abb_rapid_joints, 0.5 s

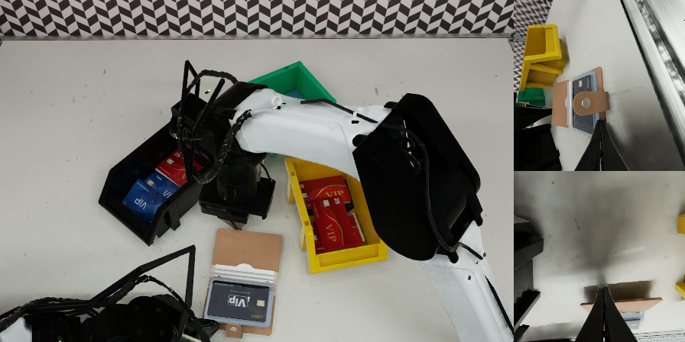R joints 49 129 104 -65 -3 64, 270 28 24, -5 1 -100, -25 -97 1, 0. L joints -76 64 4 20 -14 47, 107 66 15, 42 -65 -64, -74 16 -65, 0. Camera -122 -3 715, 58 0 -81, 0 -100 0
T_ROB_R: MoveAbsJ [49.1,129.2,104.0,-65.4,-2.8,64.4], vmax, fine, tool0;
T_ROB_R: g_MoveTo 0.0;
T_ROB_L: MoveAbsJ [-75.7,63.9,3.7,19.9,-14.1,47.1], vmax, fine, tool0;
T_ROB_L: g_MoveTo 0.0;

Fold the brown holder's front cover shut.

T_ROB_R: MoveAbsJ [50.4,126.8,104.0,-68.7,-4.8,65.4], vmax, fine, tool0;
T_ROB_L: MoveAbsJ [-75.5,64.0,4.1,18.2,-14.0,47.3], vmax, fine, tool0;
